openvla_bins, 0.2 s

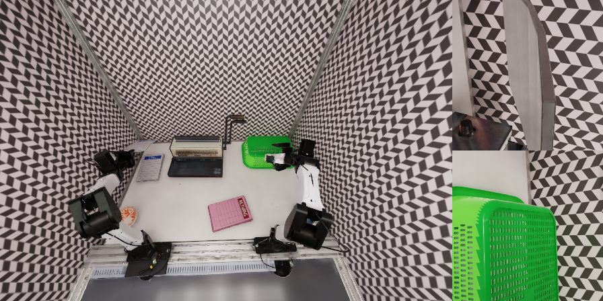R 254 18 805, -46 -19 87, 1 -98 -21, 89. L -540 6 873, 3 -54 84, -6 -84 -53, 2. Camera 883, 0 -65 -76

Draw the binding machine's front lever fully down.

128 128 128 128 128 128 254 128 152 146 124 128 128 0
